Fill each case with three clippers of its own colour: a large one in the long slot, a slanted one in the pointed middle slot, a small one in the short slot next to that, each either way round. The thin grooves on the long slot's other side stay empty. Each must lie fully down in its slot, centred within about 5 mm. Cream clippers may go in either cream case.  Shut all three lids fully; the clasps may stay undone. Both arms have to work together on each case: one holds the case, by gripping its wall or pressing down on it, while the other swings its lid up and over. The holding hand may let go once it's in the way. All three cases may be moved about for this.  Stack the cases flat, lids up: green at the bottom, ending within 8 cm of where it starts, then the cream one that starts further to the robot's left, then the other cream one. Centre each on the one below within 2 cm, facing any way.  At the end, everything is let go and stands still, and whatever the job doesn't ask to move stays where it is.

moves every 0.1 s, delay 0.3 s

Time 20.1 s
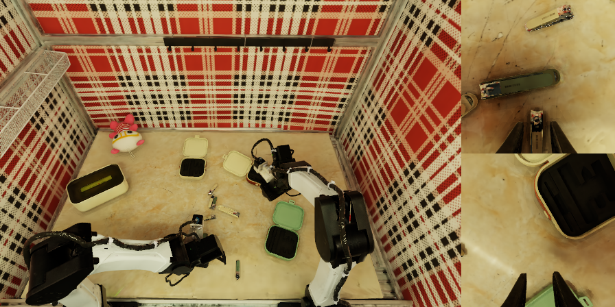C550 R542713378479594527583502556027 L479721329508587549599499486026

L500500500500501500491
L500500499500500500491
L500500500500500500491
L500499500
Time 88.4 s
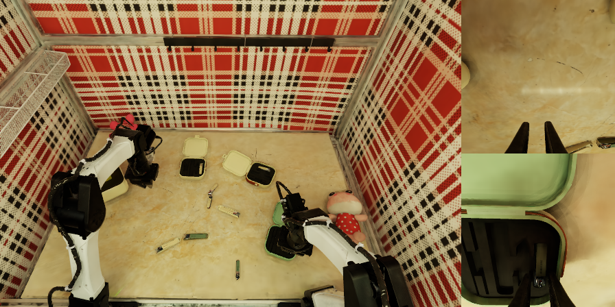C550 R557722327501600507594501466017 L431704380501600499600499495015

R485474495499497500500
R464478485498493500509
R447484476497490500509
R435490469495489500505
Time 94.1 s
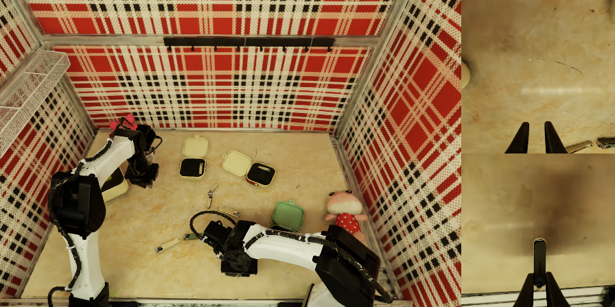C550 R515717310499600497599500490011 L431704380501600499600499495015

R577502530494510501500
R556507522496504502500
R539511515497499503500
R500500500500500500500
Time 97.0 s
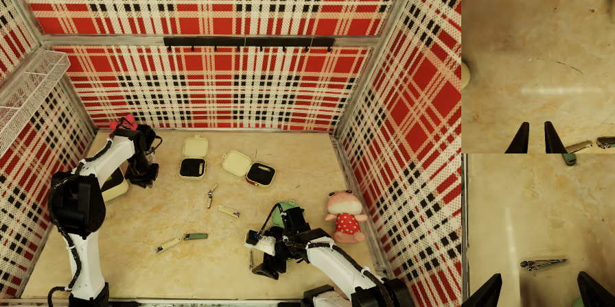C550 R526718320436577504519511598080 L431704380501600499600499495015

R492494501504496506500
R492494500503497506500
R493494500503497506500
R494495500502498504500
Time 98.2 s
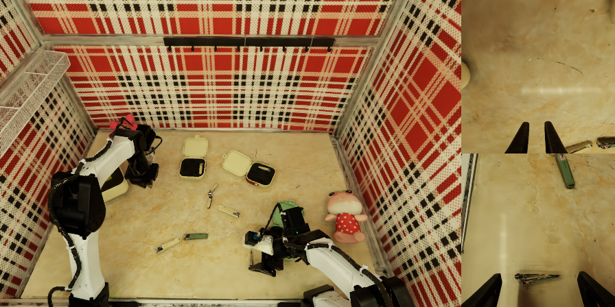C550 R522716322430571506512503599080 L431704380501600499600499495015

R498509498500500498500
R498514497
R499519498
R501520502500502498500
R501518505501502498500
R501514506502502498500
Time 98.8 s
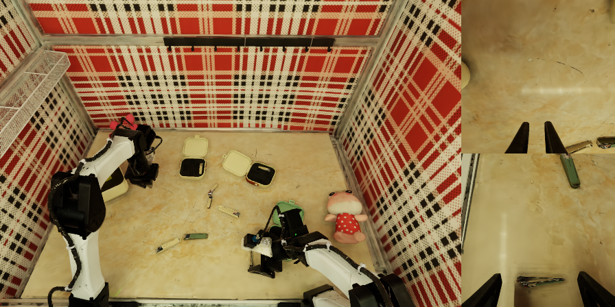C550 R521718321430571504510503599080 L431704380501600499600499495015

R500509506502502498500
R501505505502502498500
R501504504501502498500
R502504503500502498500
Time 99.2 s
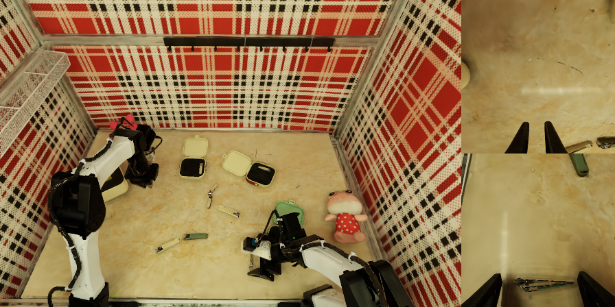C550 R522723320430571504510504599080 L431704380501600499600499495015

R502504502500502498500
R503504501499502497500
R502503501500502498500
R502502500
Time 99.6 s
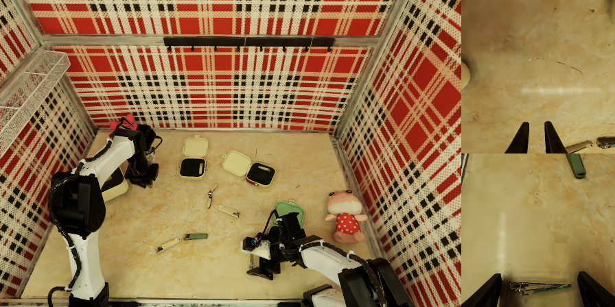C550 R521724321430571505510502599080 L431704380501600499600499495015

hold
hold
hold
hold
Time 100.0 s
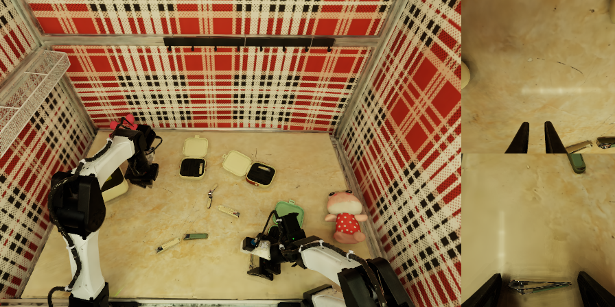C550 R522725321431572506511503599080 L431704380501600499600499495015

R500499500500500500476
R500499500500500500476
R500500500500500500487
R500500500500500500493
R499500500499500500493
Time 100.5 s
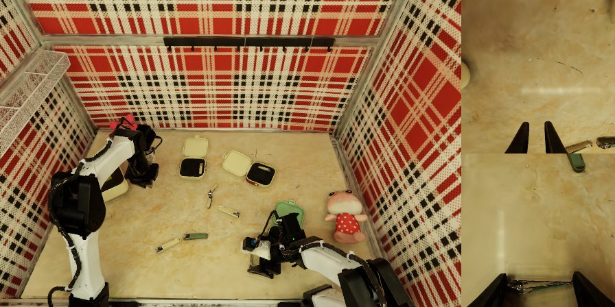C550 R522725322431572506512502599066 L431704380501600499600499495015

R499500500499500500493
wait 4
R500499500500500497490
R500499500499500494490
R500497500498500485490
R502495501498501476490
R504494502497502466490
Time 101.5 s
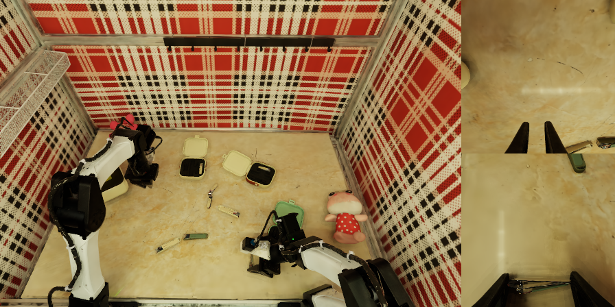C550 R521725321432573506511503599063 L431704380501600499600499495015

R508495504497504459490
R512500503496505454490
R518505501496506450490
R522508499497507449490
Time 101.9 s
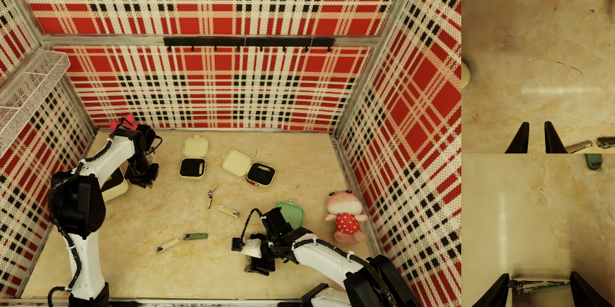C550 R519722321449586502507502600063 L431704380501600499600499495015

R524507500498506449490
R524505501499505453490
R524503501499505456490
R523499500500504467490
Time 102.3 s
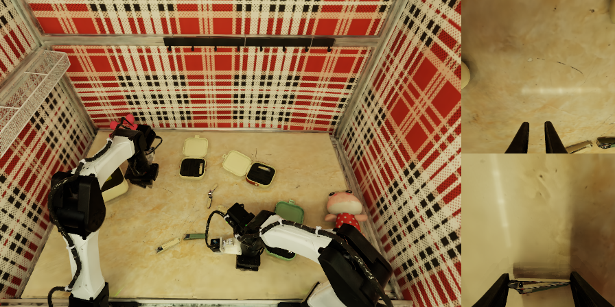C550 R517723322492600497508504600063 L431704380501600499600499495015

R522497499500503475490
R522497498500502483490
R519497498499501488490
R515497498499500491490
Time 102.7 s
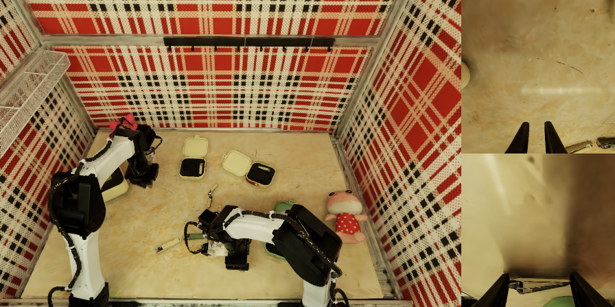C550 R518725322527596495511502599063 L431704380501600499600499495015

R512497499499500493490
R511497499499500494490
R510497500499500495490
R508497500499499496514
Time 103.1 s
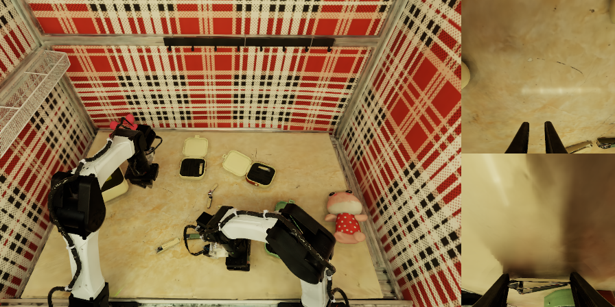C550 R521725322534594495513501599063 L431704380501600499600499495015

R505498500500499497514
R502498501500499498510
R501499501
hold
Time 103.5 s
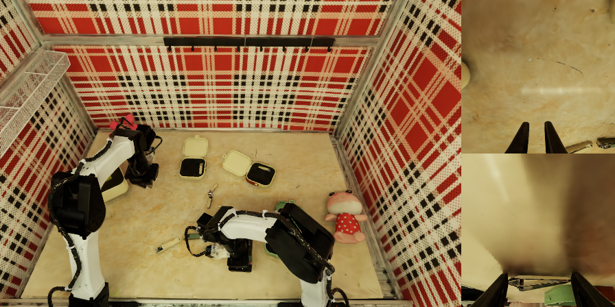C550 R523724321538592494513501599070 L431704380501600499600499495015

hold
hold
hold
R499497500
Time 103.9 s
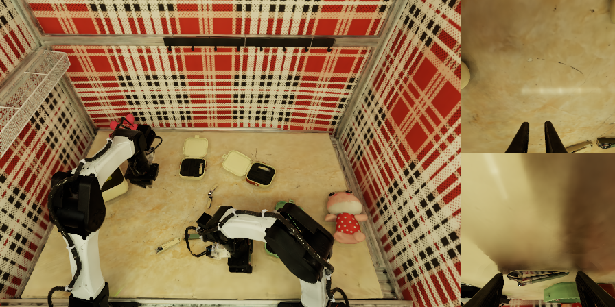C550 R524724321540592494512501599076 L431704380501600499600499495015

R499494500
R499478499501503501500
R499463499502506502500
R500464498509523506500
R501471496515539510500
R504486493518556513500
R504498491518566514500
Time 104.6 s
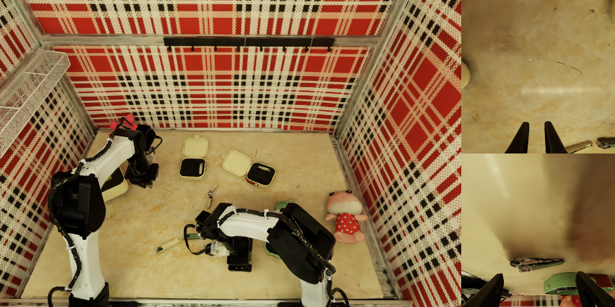C550 R523719322539592494515500599076 L431704380501600499600499495015

R501505491517573516460
R494506495517576519460
R491505497515576520469
R489504499512575521490
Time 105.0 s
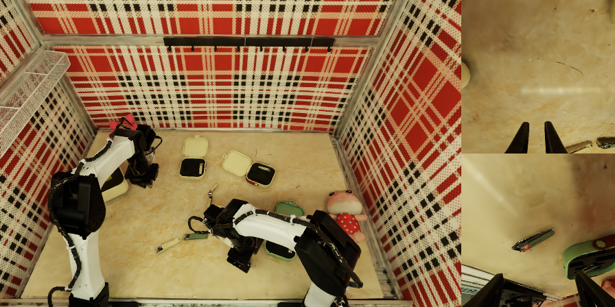C550 R526714319528596494560487579066 L431704380501600499600499495015

R488503501509559517495
R487502502506544514500
R487501503504527510500
R490501503503516508500
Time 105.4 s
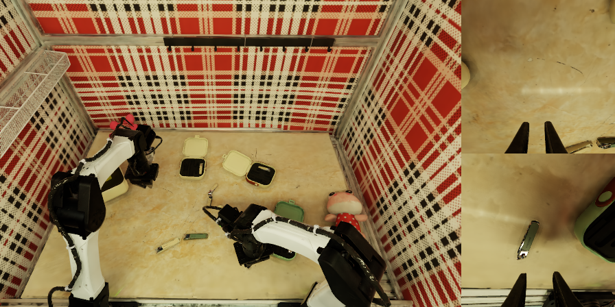C550 R527715316511599495598490519027 L431704380501600499600499495015

R493500503502509506500
R494500503502505506500
R495500502502504505500
R495500502502503505500
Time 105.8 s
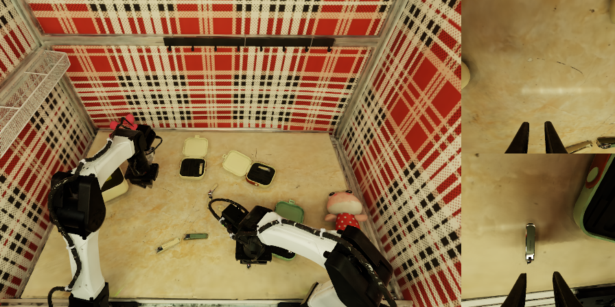C550 R525716316504600495600496492027 L431704380501600499600499495015

R495500502502502504500
R496500502502501503500
R498500501
hold
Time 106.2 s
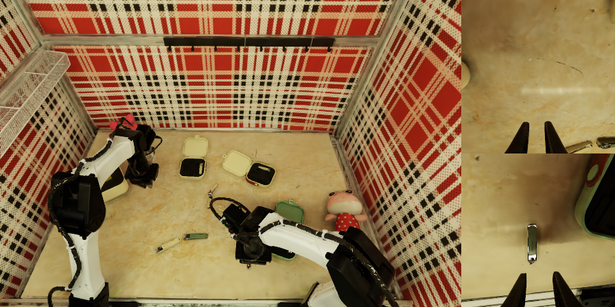C550 R524716316501600496599499488027 L431704380501600499600499495015

hold
hold
hold
R500502499
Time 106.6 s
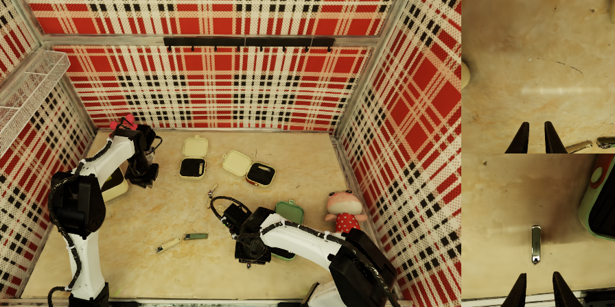C550 R523716316499600498599501487027 L431704380501600499600499495015

R499504499
R497511498500501499500
R496517498500503499500
R497518499
R497517499
R497512501
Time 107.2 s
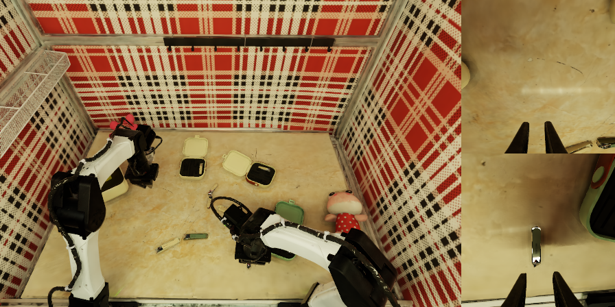C550 R523717316498600498599501486027 L431704380501600499600499495015

R497510501
R498511500
R499513499
R500511498
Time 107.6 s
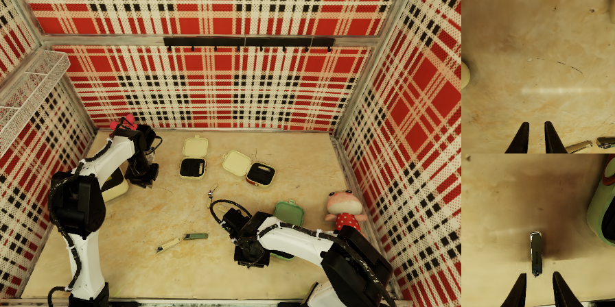C550 R523721316499600498599501484027 L431704380501600499600499495015

R499509499
R499506499
R499505499
R500505498
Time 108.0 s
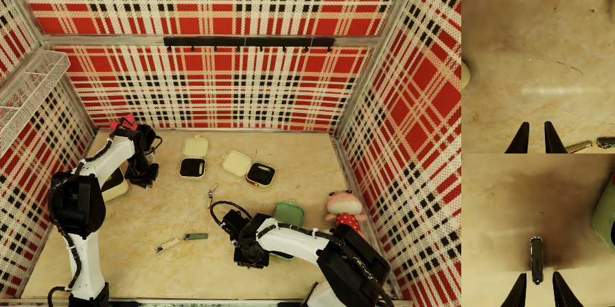C550 R523723316498600498599501484027 L431704380501600499600499495015

R501505498
R501504498
R501502499
hold
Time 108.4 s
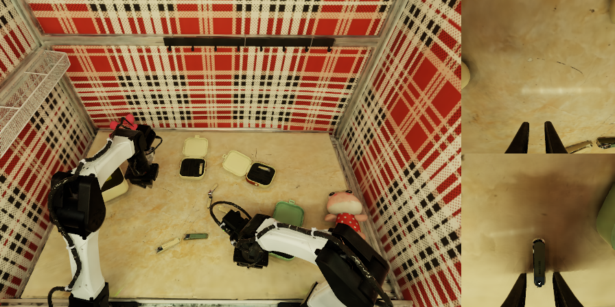C550 R522724316498600498599501484027 L431704380501600499600499495015

hold
hold
R500500500500500500473
R500500500500500500473
R500500500500500500490
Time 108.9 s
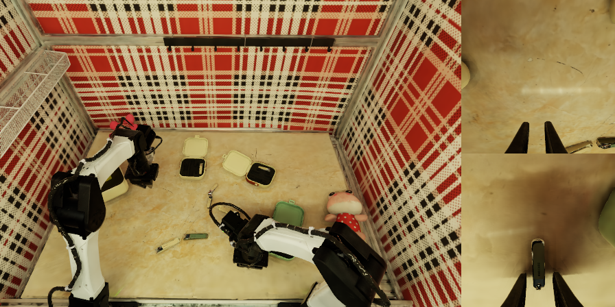C550 R522725316499600498599500484027 L431704380501600499600499495015

R500500500500500500490
R500500500500500500490
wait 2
R500499500
R500497500
R501481501
R502465501
R515459507499503501490
R527459514499506502490
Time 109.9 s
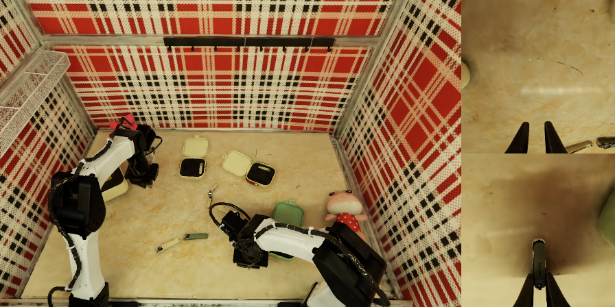C550 R523725316500600497599500484011 L431704380501600499600499495015

R547473518497509501490
R556485519495509500490
R557493519494508501490
R556499518494507502490
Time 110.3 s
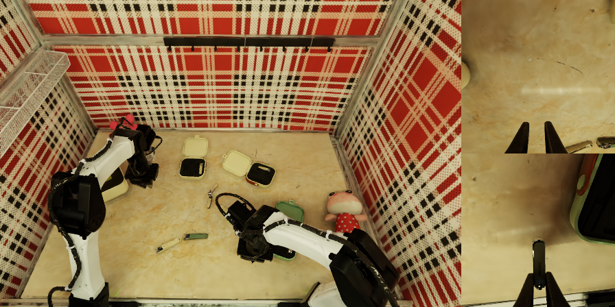C550 R527715319498600498598501478011 L431704380501600499600499495015

R543504512495503502490
R530510507496499502490
R514510501497496502490
R504507500499495502490
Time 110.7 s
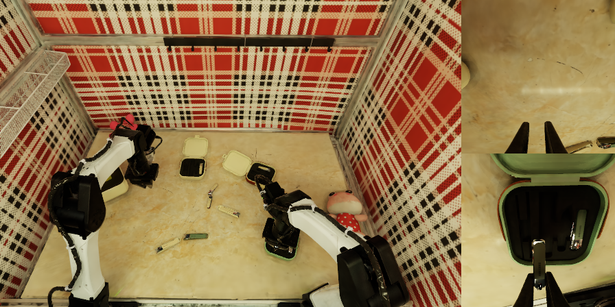C550 R546714327497600494592500460011 L431704380501600499600499495015

R500502502501496502490
R499500503501498502490
R499500502
hold
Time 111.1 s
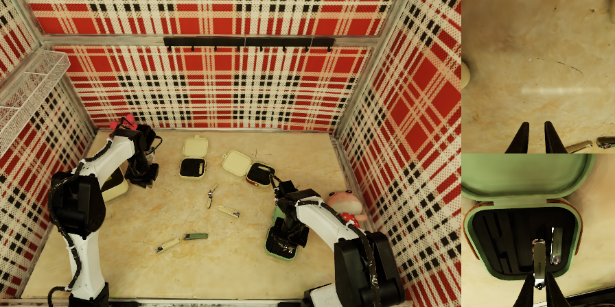C550 R552717327497599490592499461011 L431704380501600499600499495015

hold
hold
hold
hold
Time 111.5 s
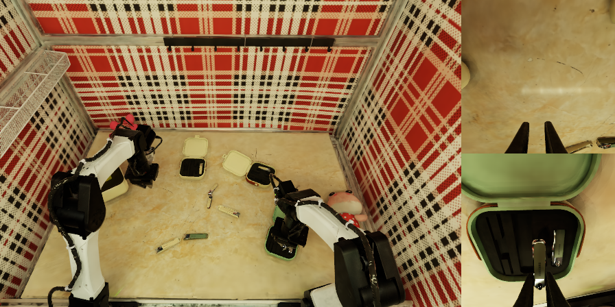C550 R552717328496599491593500462011 L431704380501600499600499495015

hold
R501499500
hold
R502500500
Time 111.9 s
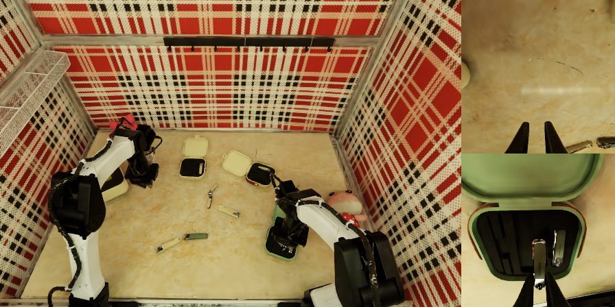C550 R552717328496599490593501462011 L431704380501600499600499495015

R503502500500499500490
R504505500
R504508499
R502508499
R501507500
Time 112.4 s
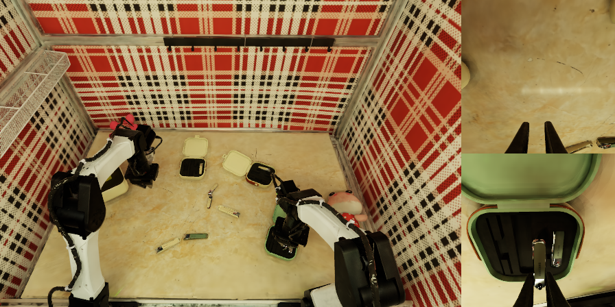C550 R552717328495599491593501462011 L431704380501600499600499495015

R500504501
R501503501
hold
hold
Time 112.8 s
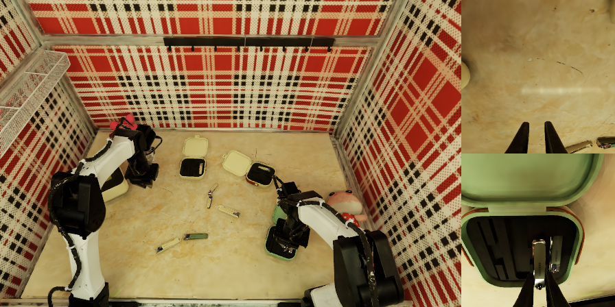C550 R553719328495599490593501463011 L431704380501600499600499495015

R500501499
R500501498
hold
hold
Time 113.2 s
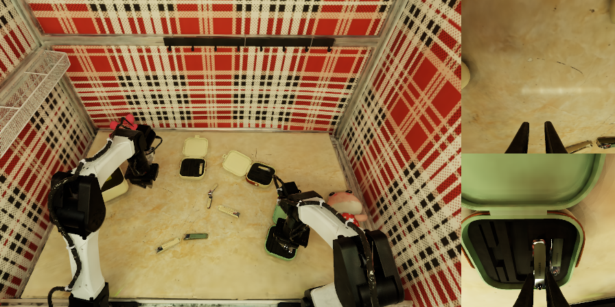C550 R553719328495599491593501463011 L431704380501600499600499495015

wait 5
R501502499
R501503499
R501506499
R500507501
R500507502
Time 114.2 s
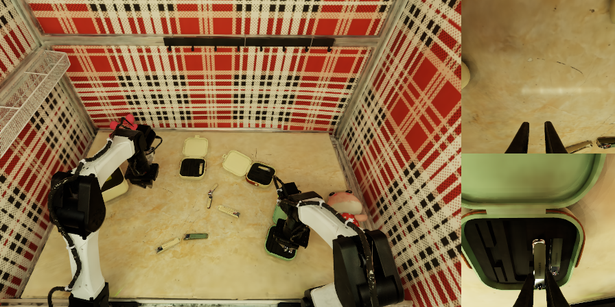C550 R553720328495599490593501463011 L431704380501600499600499495015

R500505503
R500503503
R500503503
R500503503
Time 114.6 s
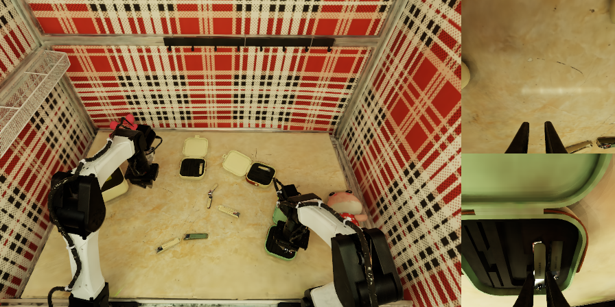C550 R553721327496599489593500463011 L431704380501600499600499495015

R500503503
R500503502
R500503501
R500503501
R500503501
R500503501
R500503501
R500499501
R500496501
R500489501
R500483503
R500483503
R500483503
R500486502
R500488502
R500488503
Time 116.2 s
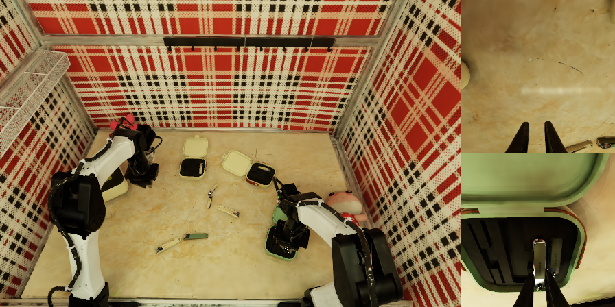C550 R553720327496599489593500463011 L431704380501600499600499495015

R500489504
R500491504
R500495502
hold
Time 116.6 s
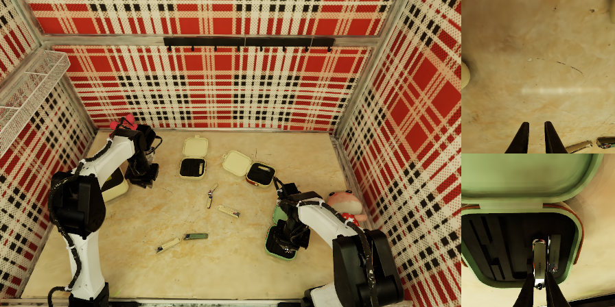C550 R553719327496599489593500463011 L431704380501600499600499495015

hold
hold
hold
hold
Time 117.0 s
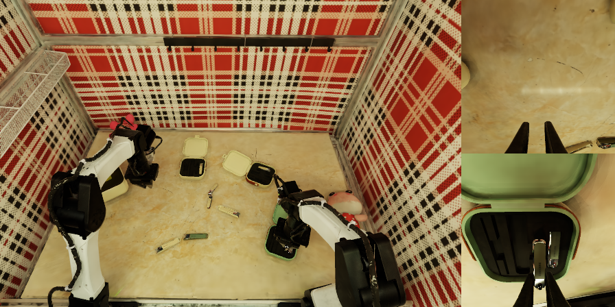C550 R553717327495599490593501463011 L431704380501600499600499495015

hold
R500502501
R500504502
R501507502
R500508502
R500508501
R500508499
R501508498
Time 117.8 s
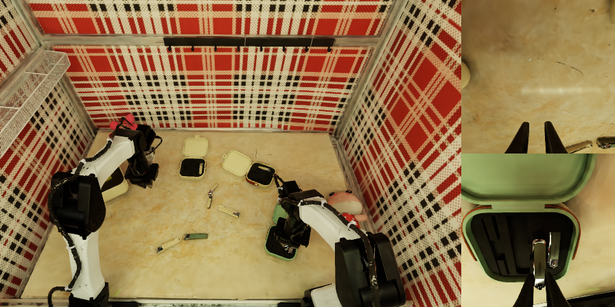C550 R553717328495599491593501463011 L431704380501600499600499495015

R501508497
R501508497
R501507496
R501505496
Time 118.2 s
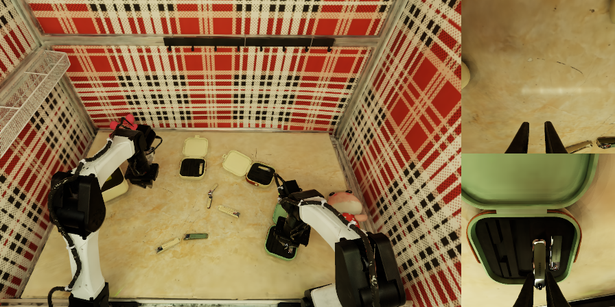C550 R553717329495600492593502463011 L431704380501600499600499495015

R501503498
hold
hold
hold
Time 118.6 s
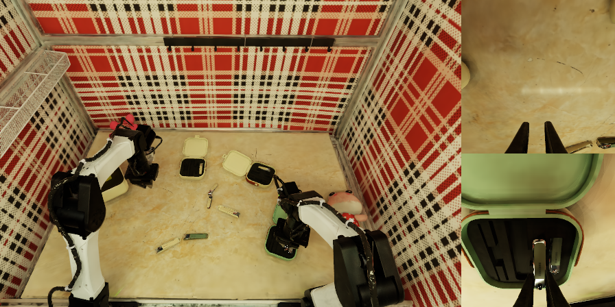C550 R553719328495599491593501463011 L431704380501600499600499495015

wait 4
R500501500
R500503500
R500506500
R500508500
R499507501
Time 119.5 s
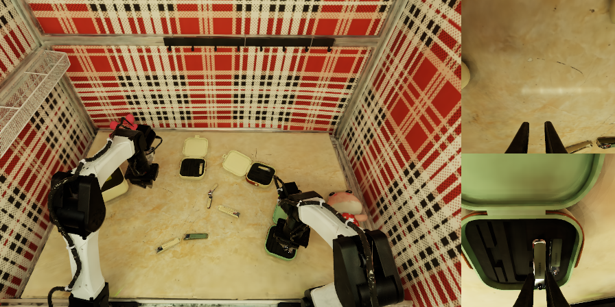C550 R553719328495599490593501463011 L431704380501600499600499495015

R499505502
R499503503
R499503503
R499503502
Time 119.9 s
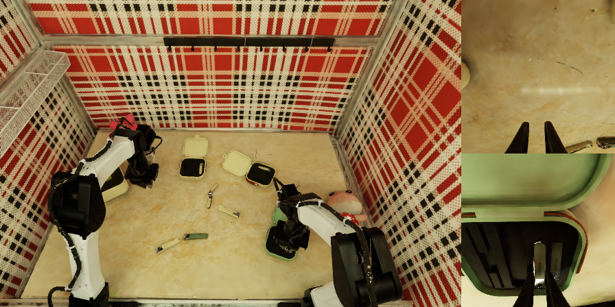C550 R554721327496599489593500463011 L431704380501600499600499495015

R499502502
R499502502
R499502501
R499502501
R499502501
R500502501
R500502501
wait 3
R500498500500500500514
